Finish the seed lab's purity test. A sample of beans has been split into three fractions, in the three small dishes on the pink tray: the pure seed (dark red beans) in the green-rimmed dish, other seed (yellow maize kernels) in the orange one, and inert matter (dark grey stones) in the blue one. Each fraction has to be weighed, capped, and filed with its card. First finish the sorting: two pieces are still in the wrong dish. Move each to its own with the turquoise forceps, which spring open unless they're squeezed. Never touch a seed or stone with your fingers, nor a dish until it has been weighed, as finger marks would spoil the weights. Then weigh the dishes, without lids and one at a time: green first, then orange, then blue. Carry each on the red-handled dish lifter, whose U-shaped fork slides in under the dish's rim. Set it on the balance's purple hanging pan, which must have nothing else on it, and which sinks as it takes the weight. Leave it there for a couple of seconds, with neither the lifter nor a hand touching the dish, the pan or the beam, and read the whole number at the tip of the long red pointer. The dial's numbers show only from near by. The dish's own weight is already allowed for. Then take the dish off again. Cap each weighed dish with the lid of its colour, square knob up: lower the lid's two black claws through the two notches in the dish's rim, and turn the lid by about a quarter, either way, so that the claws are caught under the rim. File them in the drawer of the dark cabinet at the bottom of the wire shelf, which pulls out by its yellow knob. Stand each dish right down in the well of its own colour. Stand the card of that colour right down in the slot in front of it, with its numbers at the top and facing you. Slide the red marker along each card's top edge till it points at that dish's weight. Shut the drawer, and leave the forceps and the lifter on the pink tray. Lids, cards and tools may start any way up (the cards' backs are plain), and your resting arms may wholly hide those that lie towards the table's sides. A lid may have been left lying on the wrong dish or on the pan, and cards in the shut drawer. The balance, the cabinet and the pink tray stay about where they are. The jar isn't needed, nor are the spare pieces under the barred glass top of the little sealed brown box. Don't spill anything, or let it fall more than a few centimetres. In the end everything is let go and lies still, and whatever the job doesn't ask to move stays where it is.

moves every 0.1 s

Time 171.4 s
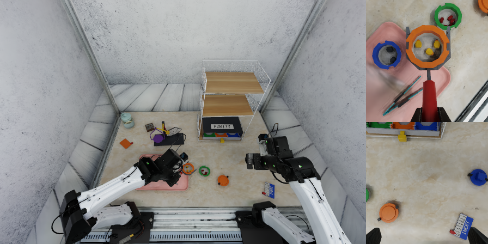C549 R583667340501584555600499500093 L492690329537589528562500421014

L551513471501524499490
L551516472501522498490
L551519472501520498490
L542528479501515497490
L533535486501511497490
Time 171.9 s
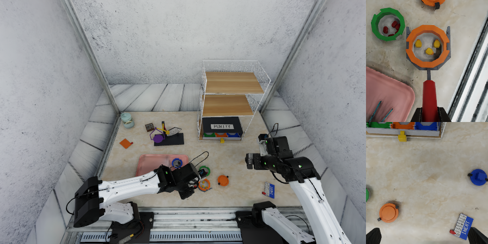C549 R583667340501584555600499500093 L508699316541590516538500407014

L521534495501506496490
L516527501502503496490
L515515503502502495490
L514509504502502495490
L511508503502501496490
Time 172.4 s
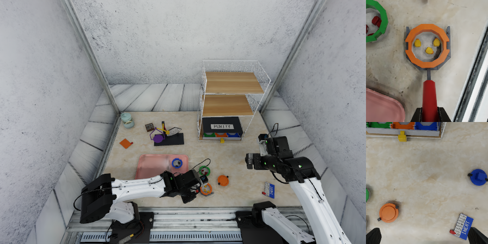C549 R583667340501584555600499500093 L511709316543589516535500406014

L508510502
L506508501
L505506501
L505503501
L504503501
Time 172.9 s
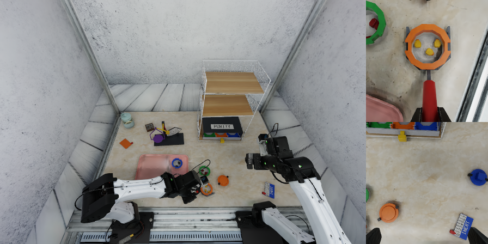C549 R583667340501584555600499500093 L512710316545588516535500406014

L503503501
L503504501
L503503501
L502502500
hold
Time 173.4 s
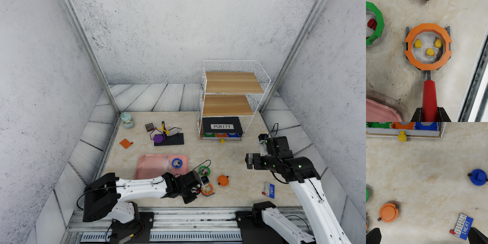C549 R583667340501584555600499500093 L512711316545588516535500406014

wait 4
L500500500
L500501500
L492501497
L485500494
L478499492
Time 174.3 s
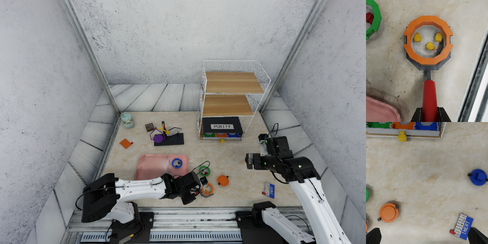C549 R583667340501584555600499500093 L510712315544588516534500406014

L476494491
L475494491
L474497490
L476491491
L478485492
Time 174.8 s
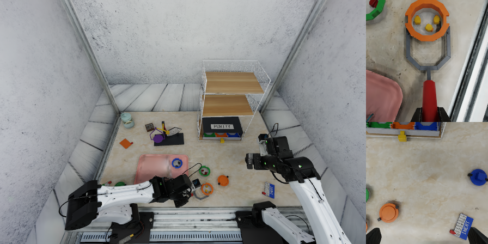C549 R583667340501584555600499500093 L502710312546587517534500406014

L481469496499498502490
L483456499499497502490
L472453511499489502490
L457459521498481502490
L437481528497472504490
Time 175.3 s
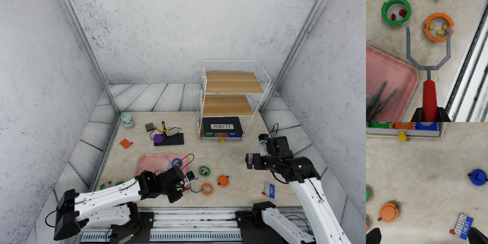C549 R583667340501584555600499500093 L494695316546586522544499410014

L430496530496467505490
L432508530497467504490
L434519530497468504490
L451534527498475503490
L469542524499482502490
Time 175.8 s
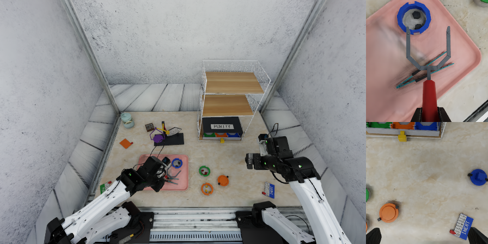C549 R583667340501584555600499500093 L470700329530588536578499437014

L489529516501492500490
L499510512503497498490
L504495511504499497490
L502494507504499497490
L501495504502499498490
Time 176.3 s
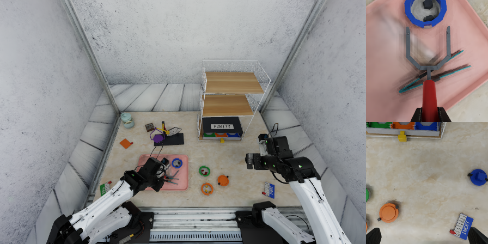C549 R583667340501584555600499500093 L468706331528589537580500440014

L500496503
L499497502
L500497501
L501498500
L501498500
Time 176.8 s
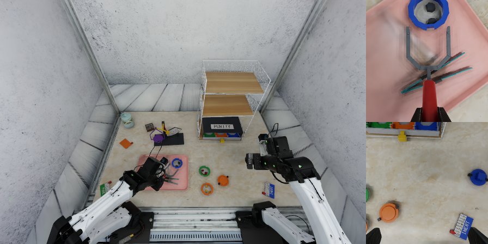C549 R583667340501584555600499500093 L468706332528588538581500441014

hold
hold
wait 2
L500502501
L500505501
L500508501
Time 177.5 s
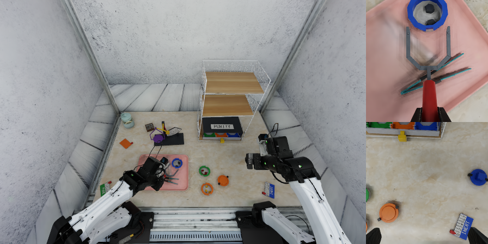C549 R583667340501584555600499500093 L468706332529588538580499441014

L500511501
L499515500
L499513499
L499510499
L499507499
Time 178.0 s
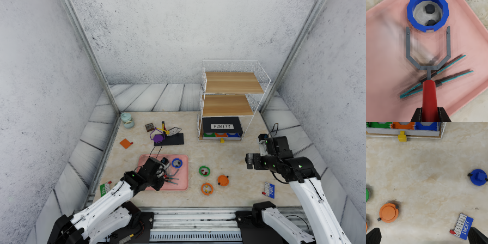C549 R583667340501584555600499500093 L469707333529587539580499441014

L499507498
L498508497
L498508497
L498507497
L499504499
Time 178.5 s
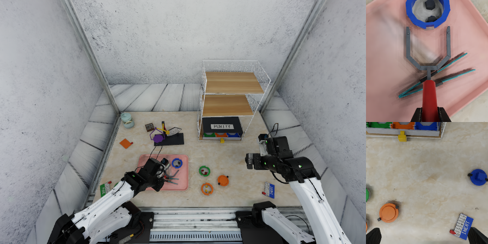C549 R583667340501584555600499500093 L468709332529588538580499441014

hold
hold
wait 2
L501500501
L502500503
L504500506
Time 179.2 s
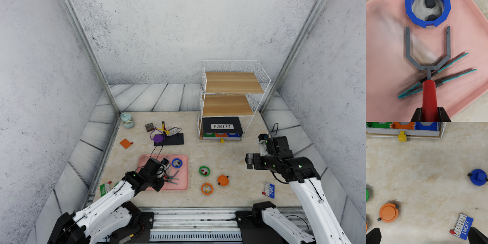C549 R583667340501584555600499500093 L469710332528588537580499441014

L506499509
L508497511
L509494513503500498490
L510492514503500498490
L510491514
